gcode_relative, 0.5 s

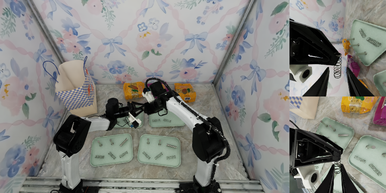R 390 -56 162, 28 48 -83, 48 -82 -31, 16. L 420 -32 154, 30 -95 -11, 2 12 -99, 41. Camera -103 -56 878, 64 1 -76, -3 -100 -3

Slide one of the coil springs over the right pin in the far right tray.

T1 G91 G1 X0.3 Y0.4 Z-0.7 A0.1 B0.2 C0.2 S0.0
T2 G91 G1 X0.5 Y-0.3 Z0.1 A-0.2 B-0.1 C0.1 S0.0
